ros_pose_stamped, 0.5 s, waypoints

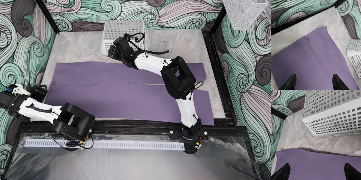R 429 90 142, 68 45 -58, 9 -83 -55, 87. L 166 452 151, 77 13 -62, 59 -54 61, 60. Camera -183 -49 862, 46 3 -89, 2 -100 -2
right_pose: {position: {x: 0.4290, y: 0.0902, z: 0.1422}, orientation: {x: -0.887, y: 0.064, z: -0.360, w: 0.281}}
right_gripper: {position: 0.0873}
left_pose: {position: {x: 0.1663, y: 0.4520, z: 0.1509}, orientation: {x: 0.777, y: 0.456, z: 0.406, w: 0.152}}
left_gripper: {position: 0.0603}

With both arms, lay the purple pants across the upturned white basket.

right_pose: {position: {x: 0.3800, y: -0.0039, z: 0.1185}, orientation: {x: -0.930, y: 0.060, z: -0.281, w: 0.230}}
right_gripper: {position: 0.0838}
left_pose: {position: {x: 0.1663, y: 0.4519, z: 0.1508}, orientation: {x: 0.777, y: 0.456, z: 0.406, w: 0.153}}
left_gripper: {position: 0.0600}
